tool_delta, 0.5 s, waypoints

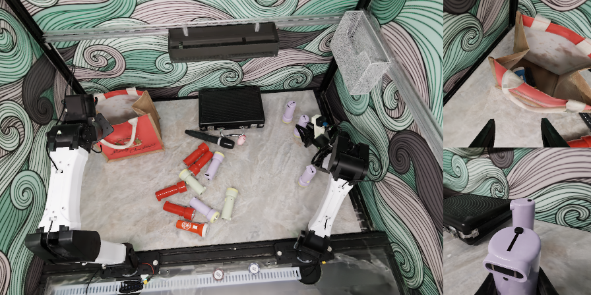R 326 910 636, -57 5 82, 82 2 57, 35. L -419 677 462, -33 75 58, 78 -13 61, 46. Camera 979, -2 87 50, 100 2 0

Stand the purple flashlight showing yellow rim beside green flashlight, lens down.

R500506498499501499525 L499500499500500500499
